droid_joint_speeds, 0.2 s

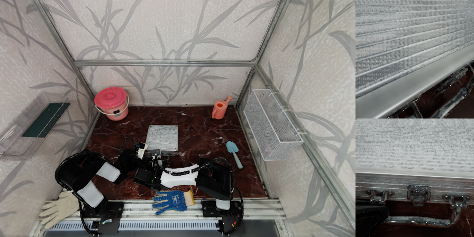R joints 77 105 63 -26 53 62, 222 27 93, 83 2 -56, 3 -100 1, 43. L joints -30 99 16 53 20 -22, 270 77 31, 53 -71 -47, -52 -71 48, 12. Camera -123 -73 886, 64 -1 -77, -1 -100 0

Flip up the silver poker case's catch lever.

[0.00, 0.00, 0.00, 0.00, 0.00, 0.00, 0.56, 0.00, 0.01, -0.01, 0.02, 0.00, 0.00, 1.00]
